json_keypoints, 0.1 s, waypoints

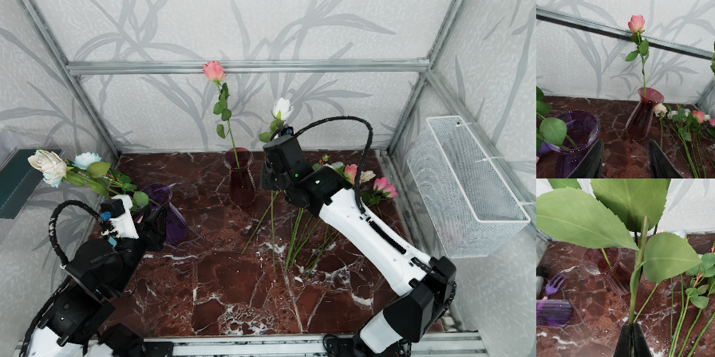R 377 -69 311, 76 24 -61, 12 -97 -22, 3. L 256 211 313, 97 -22 -8, -19 -95 23, 41. Camera -114 -51 882, 63 -1 -78, -2 -100 0
{"right": {"points": [286.4, -98.0, 383.7, 375.8, -58.1, 313.2, 378.7, -80.8, 308.0]}, "left": {"points": [139.4, 237.5, 323.1, 250.3, 182.6, 320.4, 262.0, 240.4, 306.3]}}

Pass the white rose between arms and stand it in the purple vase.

{"right": {"points": [259.3, -94.7, 422.3, 354.7, -39.9, 373.3, 360.4, -58.3, 368.0]}, "left": {"points": [146.1, 235.2, 335.6, 235.9, 149.8, 332.7, 265.3, 203.3, 323.9]}}
